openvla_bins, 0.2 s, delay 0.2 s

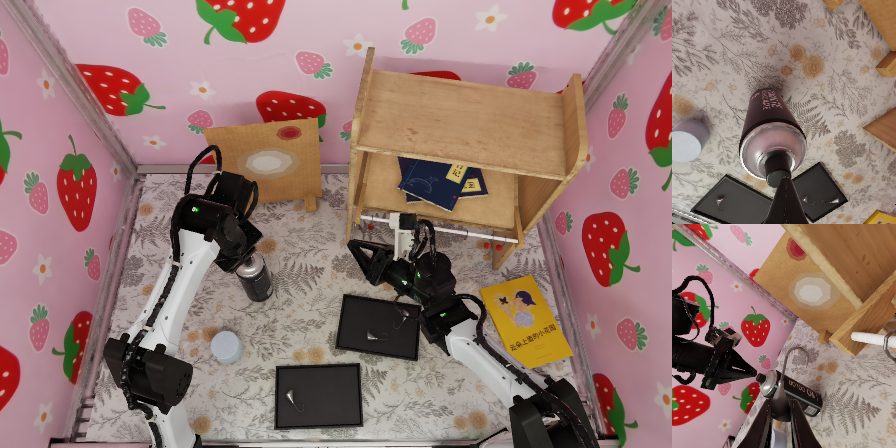R 41 45 908, -78 -48 40, 48 -5 88, 16. L -194 62 950, 5 29 95, 68 -71 18, 0. Camera 1085, 0 -47 -88

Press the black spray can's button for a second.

147 128 133 136 124 139 0 128 128 128 128 128 128 0
